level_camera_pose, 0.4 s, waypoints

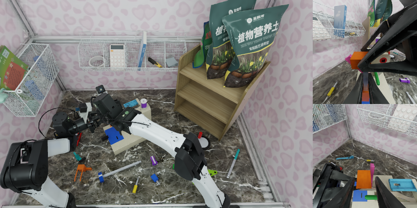R -231 629 514, -43 51 74, 86 -1 51, 47. L -248 676 505, 86 0 51, 51 -1 -86, 10. Camera 879, -1 77 64, 100 1 0
R442657378457551574586499551047 L438669376586500551551499414010

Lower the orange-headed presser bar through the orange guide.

R442657378457551574586499551000 L438669376586499551551499414000
